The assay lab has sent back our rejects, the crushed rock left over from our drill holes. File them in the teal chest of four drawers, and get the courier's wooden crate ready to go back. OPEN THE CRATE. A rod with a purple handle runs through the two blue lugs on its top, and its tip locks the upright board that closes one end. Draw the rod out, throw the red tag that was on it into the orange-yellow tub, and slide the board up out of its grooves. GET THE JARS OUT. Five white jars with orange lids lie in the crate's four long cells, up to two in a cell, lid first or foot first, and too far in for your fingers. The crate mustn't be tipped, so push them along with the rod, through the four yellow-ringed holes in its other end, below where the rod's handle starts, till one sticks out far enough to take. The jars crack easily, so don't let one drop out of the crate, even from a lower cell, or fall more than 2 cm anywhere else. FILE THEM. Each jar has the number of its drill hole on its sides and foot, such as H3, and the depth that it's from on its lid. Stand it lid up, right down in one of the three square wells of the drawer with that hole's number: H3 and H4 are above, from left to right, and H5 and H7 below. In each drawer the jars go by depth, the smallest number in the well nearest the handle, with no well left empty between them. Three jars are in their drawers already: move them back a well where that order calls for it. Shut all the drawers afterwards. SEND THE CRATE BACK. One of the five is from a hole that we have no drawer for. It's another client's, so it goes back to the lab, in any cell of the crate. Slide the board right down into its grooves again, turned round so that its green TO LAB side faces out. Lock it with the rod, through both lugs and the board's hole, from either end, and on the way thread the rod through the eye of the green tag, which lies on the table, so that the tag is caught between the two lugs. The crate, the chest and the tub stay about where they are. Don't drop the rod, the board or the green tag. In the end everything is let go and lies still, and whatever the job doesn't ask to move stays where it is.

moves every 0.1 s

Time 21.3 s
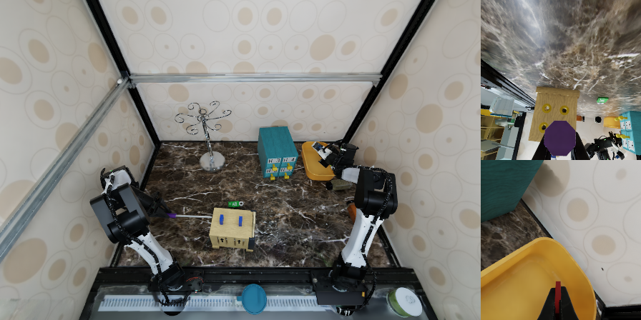C550 R605694431470537588562438548004 L430694336567573488505512599017

R501505509504497499498 L499501502
R500504509504497499498 L499501502
R500504508504497499498 L499501502
R500504508504497499498 L499501502
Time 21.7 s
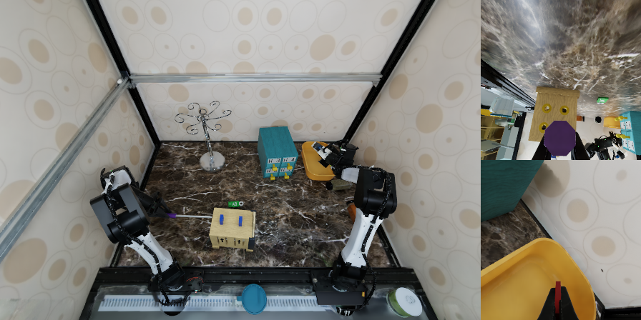C550 R604695431469536588561437548004 L430694336567573488505512599017

R501503506503498499498 L499501502
R501501504 L499501501
R501498502 L499501501
R500497502 L499501501
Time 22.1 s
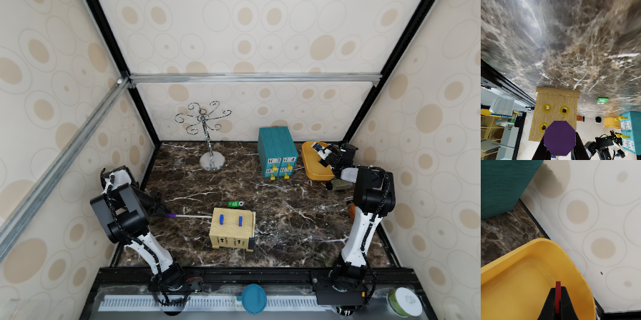C550 R605695433468534588560435547004 L430694336567573488505512599017

L499501501
L499501501
R500502499 L499501501
R500503499 L499501501
R500503499 L499501501
R500503499
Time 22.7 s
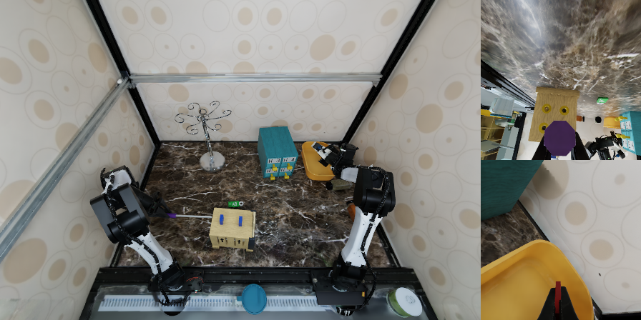C550 R605695433468534588560435547004 L430694336567573488505512599017

R500502499
R500502499
R500503499
R500502499
R500502499
R500502499
R500502499
R500502499
R500502499
R500502499
R500502499499500500525
R500502499499500500525
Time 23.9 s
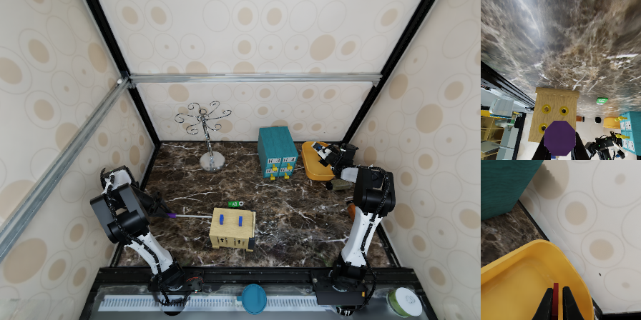C550 R605695433468534588560435547018 L430694336567574488505512599017

R500502499499500500518
hold
hold
hold
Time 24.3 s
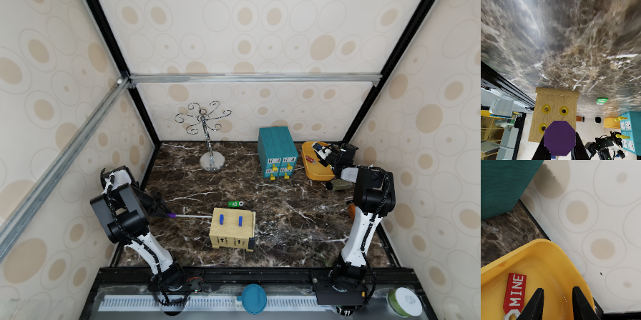C550 R605695433468534588560435547027 L430694336567574488505512599017

R491505488494499500540
R482509476489497500540
R476511467485496500527
R473497463486496499507
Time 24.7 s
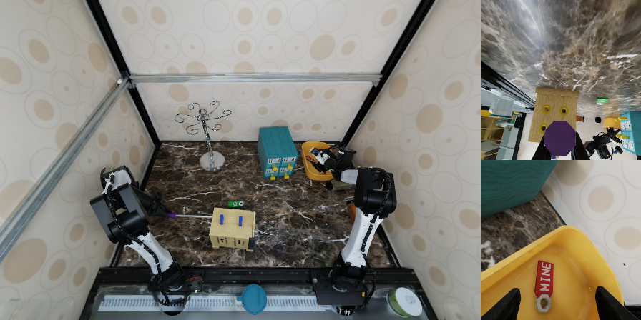C550 R602703425466546582560444557072 L430694336567574488505512599017

R470482463489495498500
R470478461489495497500
R477483468491496497500
R478488466490497497500
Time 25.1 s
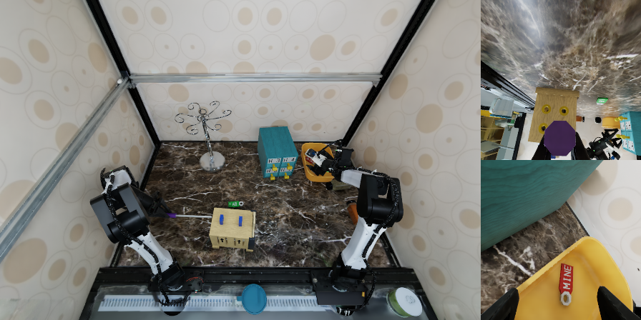C550 R594698416463555575556449565073 L430694336567574488505512599017

R478491462489497497500
R475490456488496497500
R479486465492496497500
R479484465493496497500
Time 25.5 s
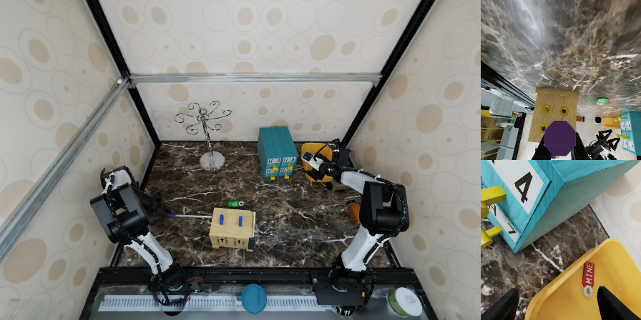C550 R587697405462563567552455572073 L430694336567574488505512599017

R478486463492496497500
R475487457490496497500
R479486464492496498500
R480486463492497498500
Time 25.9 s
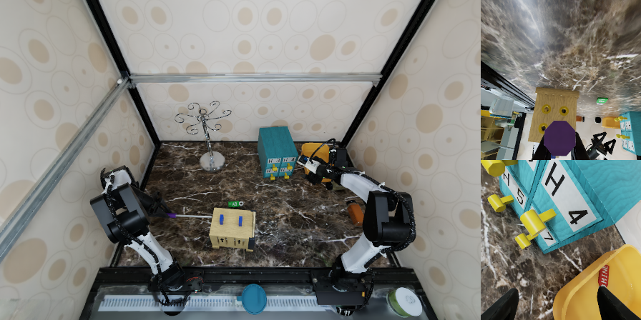C550 R580693395460569560548460578073 L430694336567574488505512599017

R480488460490497498500
R476488455489497498500
R480488462491498499500
R481487462491498500500
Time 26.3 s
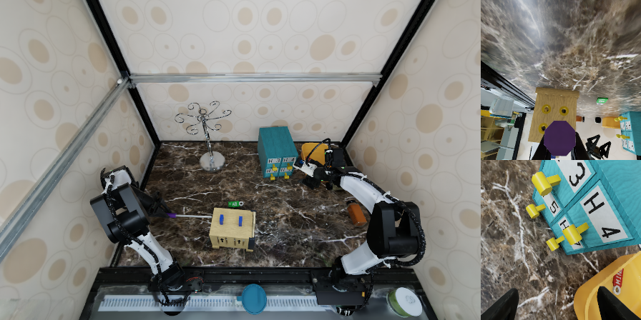C550 R574690385459575553543465583073 L430694336567574488505512599017

R481487461491498499500
R477484457490497499500
R481483464493498499500
R482481464493498499500
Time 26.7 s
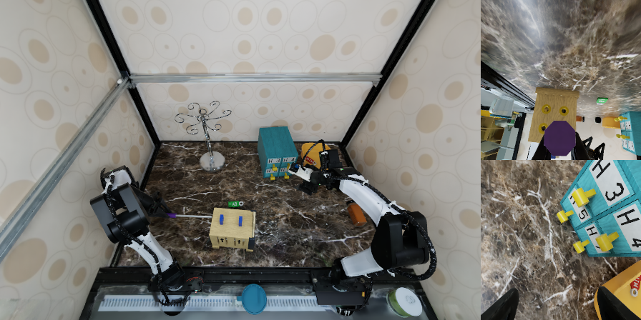C550 R567687374458580544539472588073 L430694336567574488505512599017

R482479465493499499500
R478475461493498499500
R482474469496498500500
R483475468496499500500
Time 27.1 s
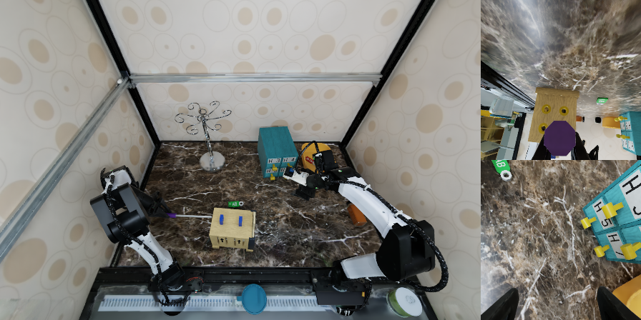C550 R560683364458583536534478591073 L430694336567574488505512599017

R483478465494499500500
R479478459493497499500
R484478466495498500500
R485478466495499500500
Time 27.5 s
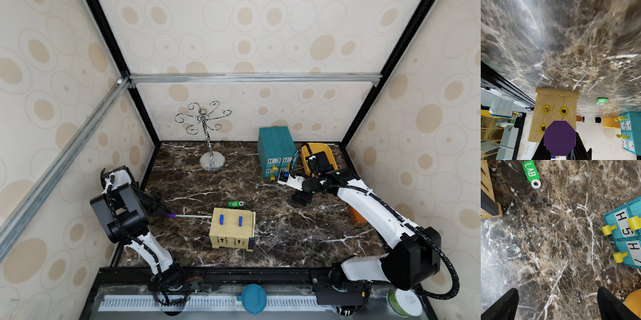C550 R554680354458586528530483594073 L430694336567574488505512599017

R484479464494499500500
R480478459493498499500
R487481470495499500500
R489481470495500500500
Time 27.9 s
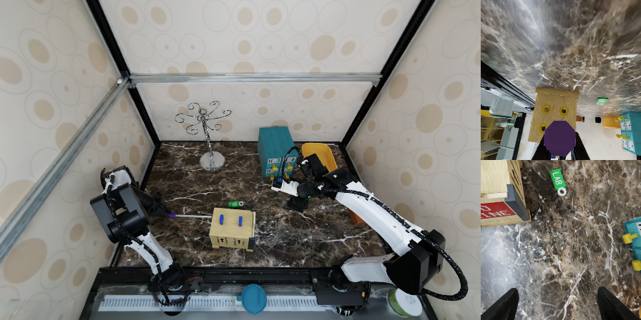C550 R547676344458588520525490596073 L430694336567574488505512599017

R487481467494500500500
R482478461494498500500
R487480470496499501500
R487480473496500501500
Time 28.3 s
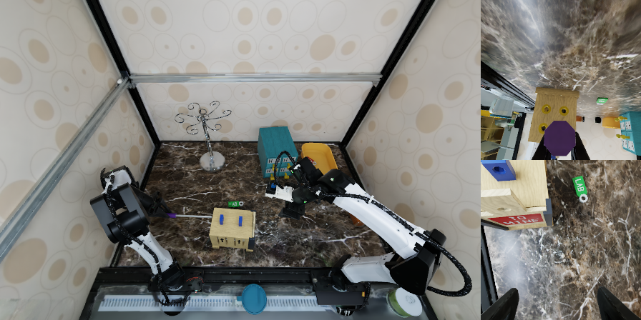C550 R541674336458590513520495598073 L430694336567574488505512599017

R484481473496500502500
R479479472496498502500
R481482476496499502500
R485490484497500502500
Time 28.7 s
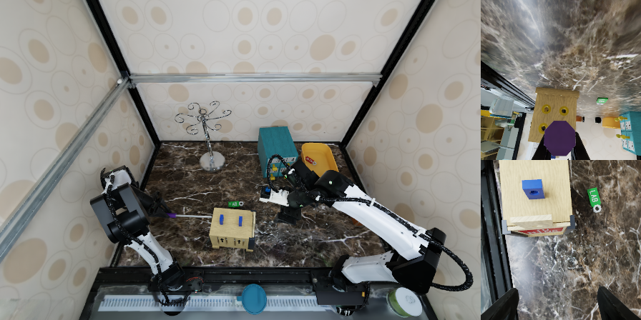C550 R535669328456590509517499599073 L430694336567574488505512599017

R487497488497500502500
R487500491498499502500
R487500493499499503500
R487500495499499503500
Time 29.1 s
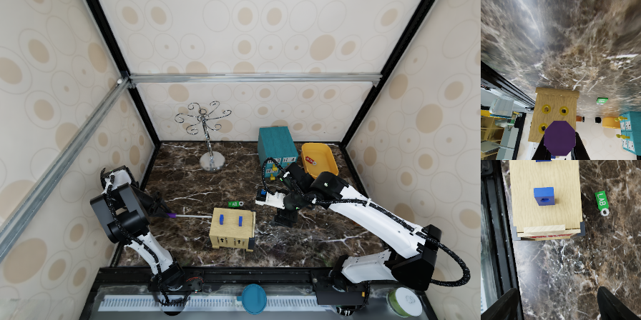C550 R532670325456590506515501599073 L430694336567574488505512599017

R488499495499499504500
R488501494499498503500
R488501494499498503500
R488501493499498503500
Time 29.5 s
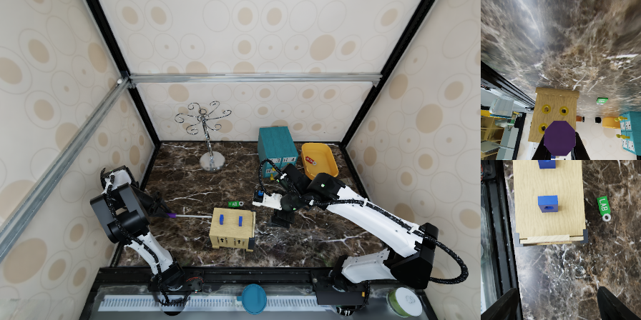C550 R529670325455589506514501599073 L430694336567574488505512599017

R491501494499499503500
R494500495499499503500
R496499496499500503500
R496498496
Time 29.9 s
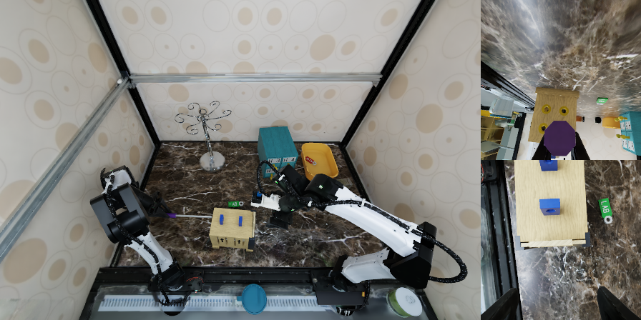C550 R528671324455589506514501599073 L430694336567574488505512599017

R497497496
R497497495
R497497495
R498497496
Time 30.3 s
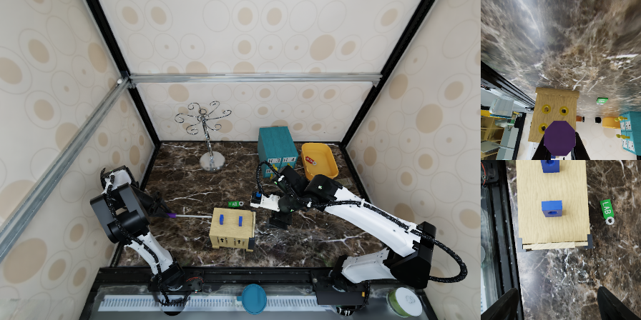C550 R527671324454589505514502599073 L430694336567574488505512599017

R499496498
R501497499
R501497499
R501498500
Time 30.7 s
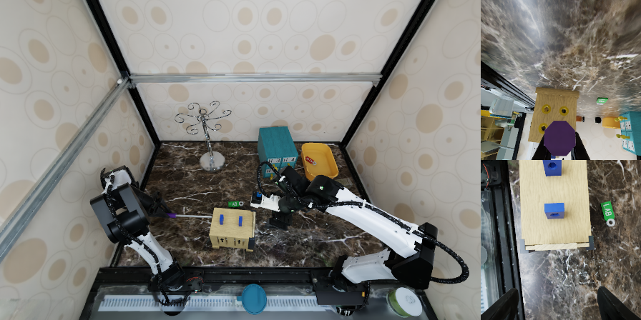C550 R527670323452588505514502599073 L430694336567574488505512599017

hold
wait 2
R492505501500498499500
R484511502
R477515502500497499500
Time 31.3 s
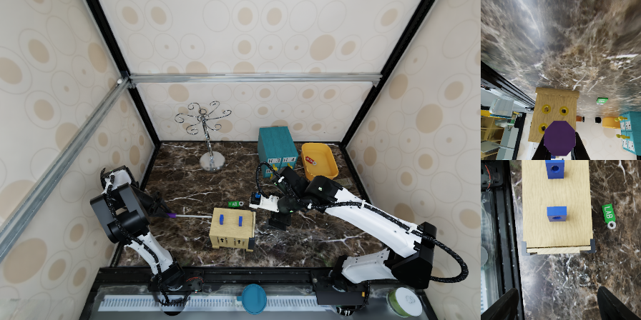C550 R525671323452588504512502599073 L430694336567574488505512599017

R476517504500497499500
R480515505
R487510505
R490510504
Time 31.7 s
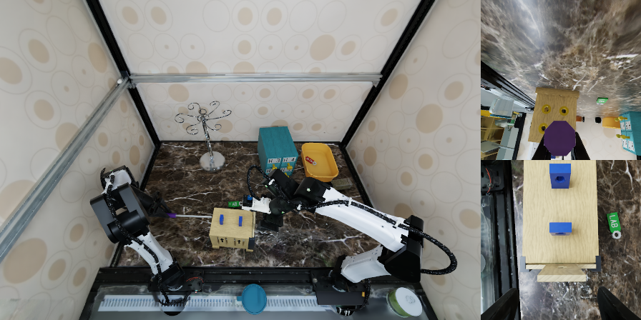C550 R519674323451587503509502600073 L430694336567574488505512599017

R491511504
R491514504500500498500
R492514504
R494514504
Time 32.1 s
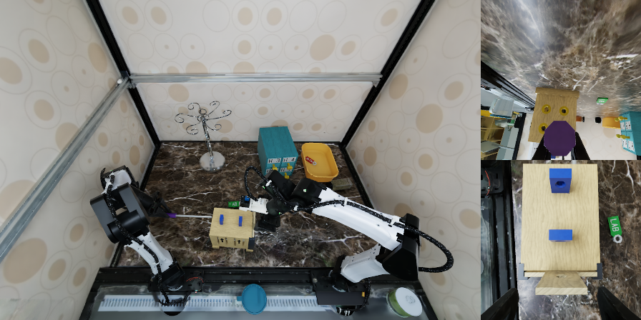C550 R517676323451587502508502600073 L430694336567574488505512599017

R494514504
R494515503
R495513503
R497511503
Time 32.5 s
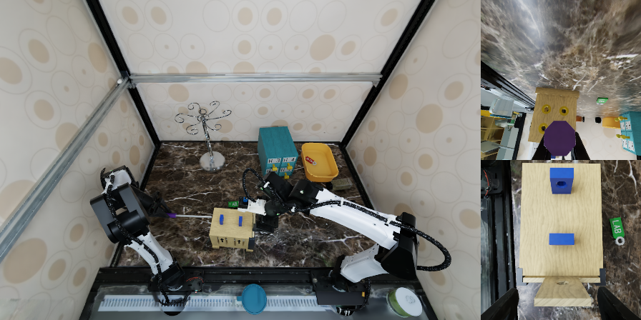C550 R516677323451587502508502600073 L430694336567574488505512599017

R498508504
R499508504
R500508503500501497460
R500508503500501497460
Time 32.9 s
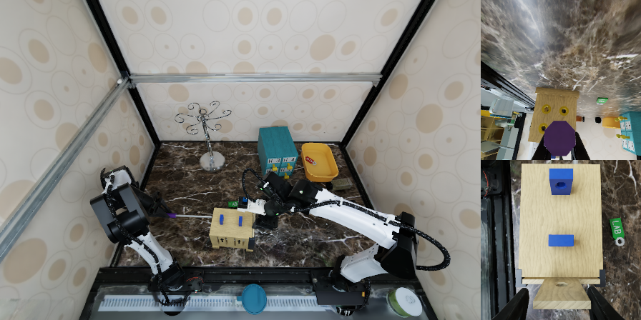C550 R516678323451587502508502600049 L430694336567574488505512599017

R500507503500501497460
R500507502500500498460
R500507502500500498460
R500507502500500498460
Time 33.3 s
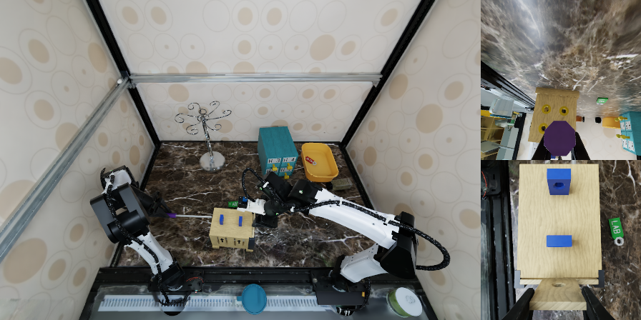C550 R516678324451587502509502600044 L430694336567574488505512599017

R500507502
R500507501
R500506501
R500507502
R501507502
R501507501
R501507501
R501507501
R503498499499500497490
R506490496498500497490
R507484494497500496490
R509479492497500497490
R512472491497500496490
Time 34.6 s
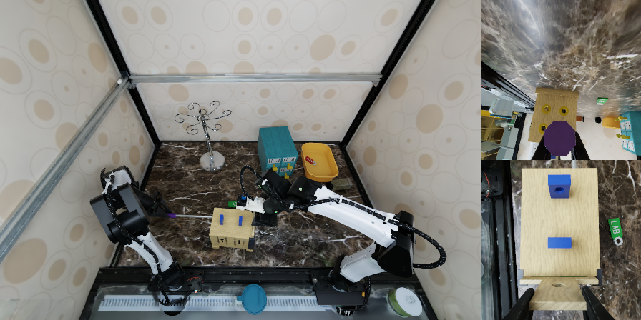C550 R515675324452588502509503600044 L430694336567574488505512599017

R514468490496500495490
R514463490496500495490
R514461489496500495490
R515462489496500495490
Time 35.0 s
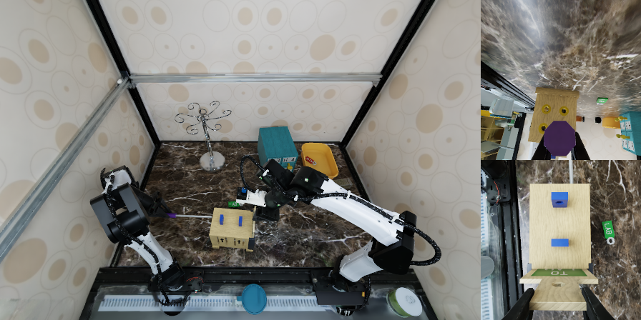C550 R516663324453588502509503600044 L430694336567574488505512599017

R515462489496500495490
R506460495499500499490
R498457501501500503490
R498469501501500503490
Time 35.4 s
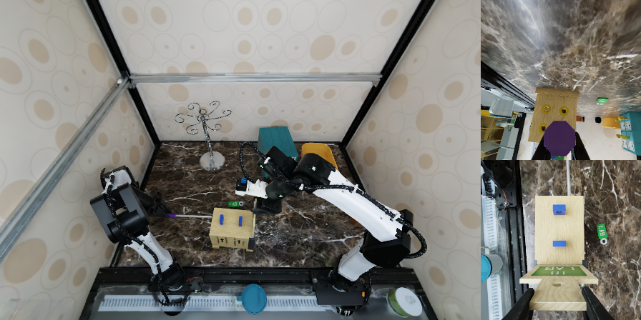C550 R515651324453588502509502600044 L430694336567574488505512599017

R499480500
R502490497
R503493496
R503493497
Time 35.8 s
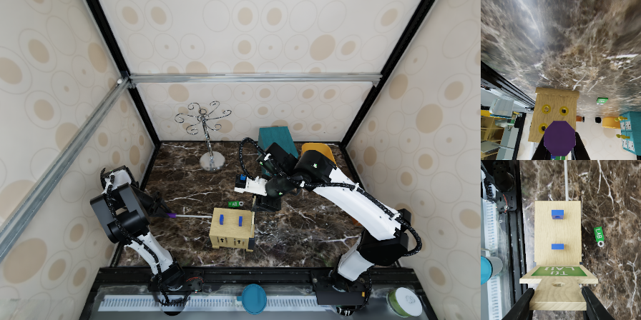C550 R514649325452588503509502600044 L430694336567574488505512599017

R502492497
R502492498
R501493498
R501496498
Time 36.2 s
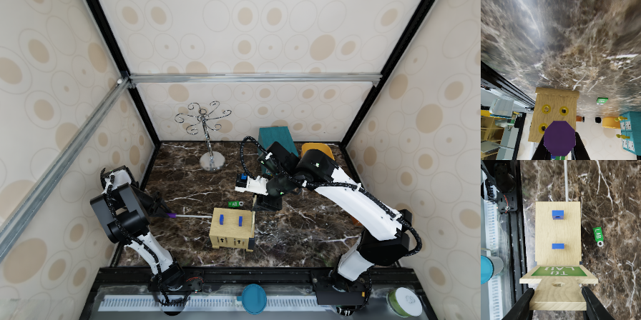C550 R515648324451587503509502600044 L430694336567574488505512599017

R501498498
R500498499
R500498499
hold
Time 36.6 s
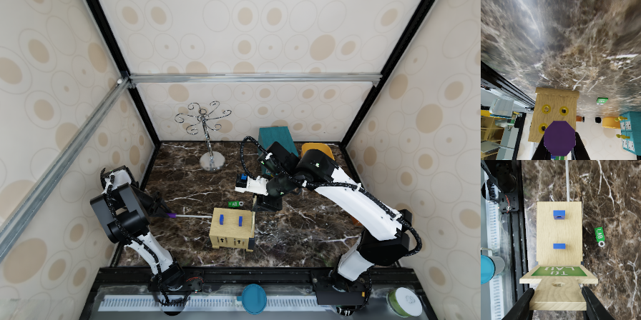C550 R515648324451587502509503600044 L430694336567574488505512599017

hold
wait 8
R515495503499495504490
R528491505497489508490
R533491505496487508490
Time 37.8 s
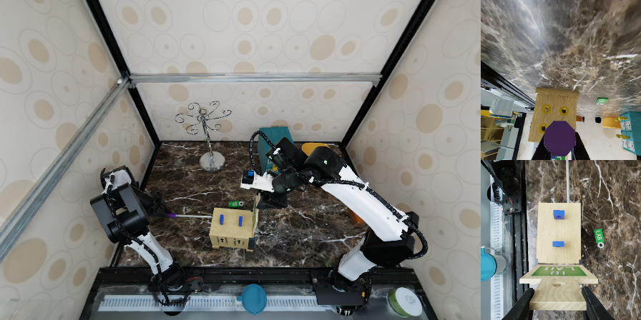C550 R519645326446584500507504600044 L430694336567574488505512599017

R530497512500485511490
R522504517503483513490
R514509517503484513490
R509513523504486514490
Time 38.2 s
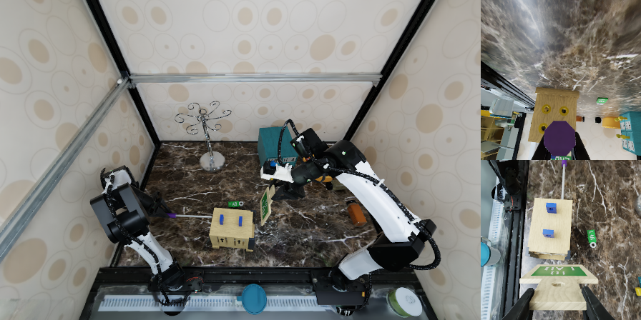C550 R529645333437578496499504600044 L430694336567574488505512599017

R505518524504485515490
R507524526503485516490
R505519522503488514490
R504523521502488514490
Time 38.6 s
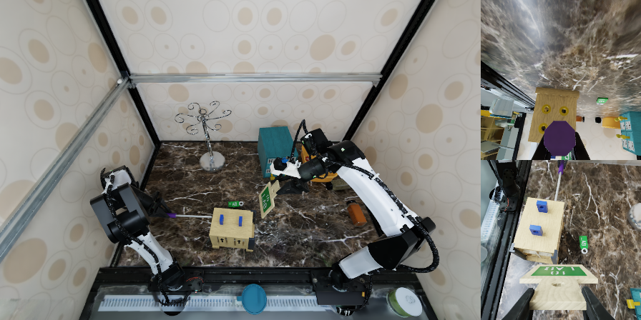C550 R534650342428569494492500600044 L430694336567574488505512599017

R504529520501488514490
R508538523499488514490
R507534520498490511490
R506532518499490512490
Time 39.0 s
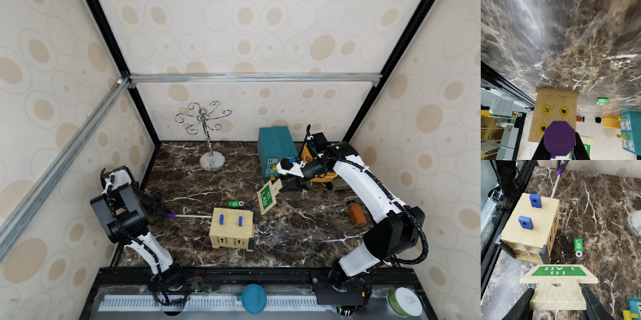C550 R538659349422562489485498599044 L430694336567574488505512599017

R506533516498490514490
R509537516497491516490
R511543518495492515490
R510543517494493515490
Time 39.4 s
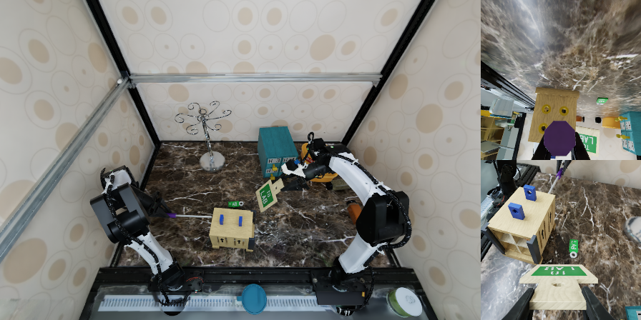C550 R541669356416552485480496598044 L430694336567574488505512599017

R508541514494493515490
R505530506494495512490
R504527501494496509490
R502523499495497507490
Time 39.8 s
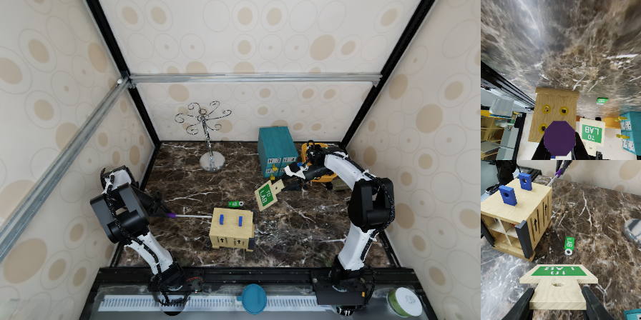C550 R543678361413545482476492597044 L430694336567574488505512599017

R502526500494498505490
R502528500492499504490
R502525499492500503490
R500522496491499502490
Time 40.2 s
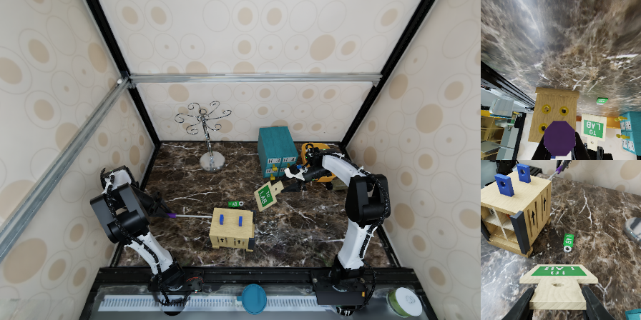C550 R544683363412544481475491596044 L430694336567574488505512599017

R499519493491499501490
R499520491489499500490
R499520490489499499490
R499522489488499499490
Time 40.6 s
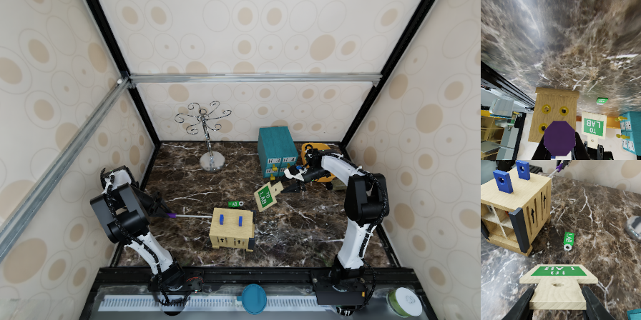C550 R544685363412544480474492596044 L430694336567574488505512599017

R499523488487499498490
R500521489488499498490
R500519489489499498490
R500517489490499498490
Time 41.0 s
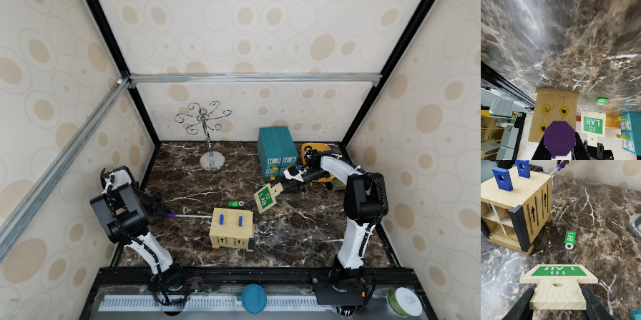C550 R544686363412544480474494596044 L430694336567574488505512599017

R500517489490499498490
R500516489490499498490
R500516490489499498490
R500514490490499498490
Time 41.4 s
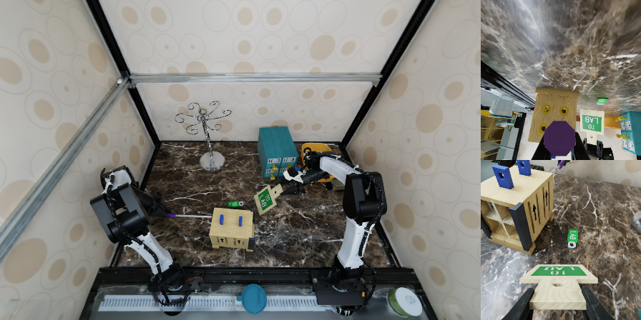C550 R544688363413544478474496597044 L430694336567574488505512599017

R500509492493500499490
R500502494496500499490
R500498497
R500497499
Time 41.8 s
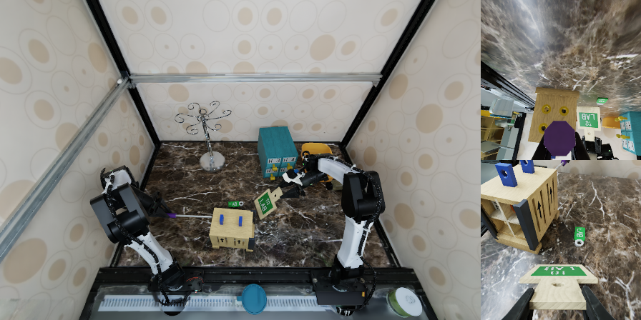C550 R544691360413543475474503596044 L430694336567574488505512599017

R500497500
R500497501
R500497501
R500497501
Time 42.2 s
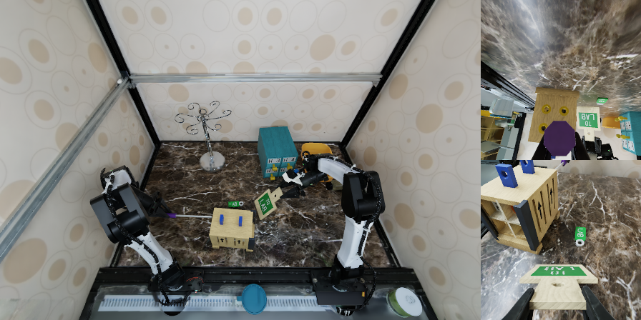C550 R544691360413543475474504596044 L430694336567574488505512599017

R500497501
R500497501
R500497501
R500497501
R500497501
R500497501
R500497501
R500498501
R500498501
R500498501
hold
